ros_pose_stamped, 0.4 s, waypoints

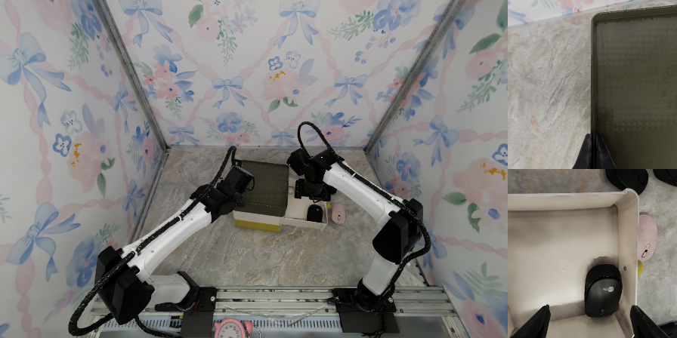R 314 -142 180, 20 -20 -96, -20 -97 16, 74. L 310 151 223, 69 -1 -72, -14 -98 -11, 5. Camera -112 85 859, 64 -1 -77, 0 -100 1
right_pose: {position: {x: 0.3136, y: -0.1418, z: 0.1795}, orientation: {x: 0.985, y: -0.091, z: 0.109, w: 0.094}}
right_gripper: {position: 0.0740}
left_pose: {position: {x: 0.3095, y: 0.1512, z: 0.2232}, orientation: {x: -0.925, y: 0.084, z: -0.371, w: 0.026}}
left_gripper: {position: 0.0046}

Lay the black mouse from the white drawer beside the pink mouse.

right_pose: {position: {x: 0.3134, y: -0.1474, z: 0.1583}, orientation: {x: 0.985, y: -0.087, z: 0.110, w: 0.101}}
right_gripper: {position: 0.0737}
left_gripper: {position: 0.0000}
